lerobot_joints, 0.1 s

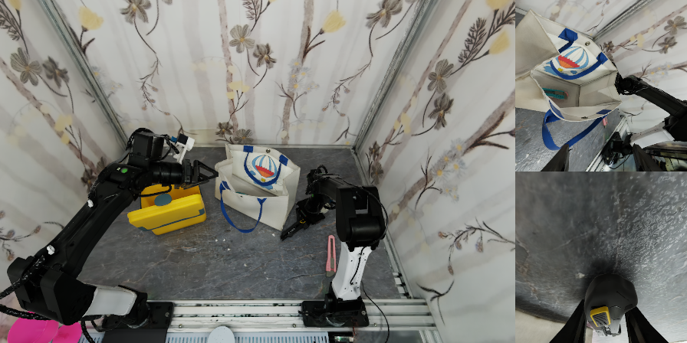R joints 3 113 71 -54 -13 62, 317 -246 14, -13 22 -97, -87 -50 0, 37. L joints -15 80 79 -40 48 -30, 312 84 321, 27 -85 -46, -33 -53 78, 65. Camera -125 -43 891, 63 -2 -78, -1 -100 2
{"right_j1.pos": 3.3, "right_j2.pos": 113.0, "right_j3.pos": 70.7, "right_j4.pos": -53.8, "right_j5.pos": -13.3, "right_j6.pos": 62.4, "right_grip.pos": 37, "left_j1.pos": -15.3, "left_j2.pos": 80.1, "left_j3.pos": 78.9, "left_j4.pos": -39.9, "left_j5.pos": 48.2, "left_j6.pos": -29.9, "left_grip.pos": 65}

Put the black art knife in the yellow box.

{"right_j1.pos": 3.1, "right_j2.pos": 108.7, "right_j3.pos": 71.2, "right_j4.pos": -60.1, "right_j5.pos": -15.8, "right_j6.pos": 55.4, "right_grip.pos": 0, "left_j1.pos": -18.9, "left_j2.pos": 63.9, "left_j3.pos": 60.1, "left_j4.pos": -5.7, "left_j5.pos": 50.9, "left_j6.pos": -59.9, "left_grip.pos": 71}
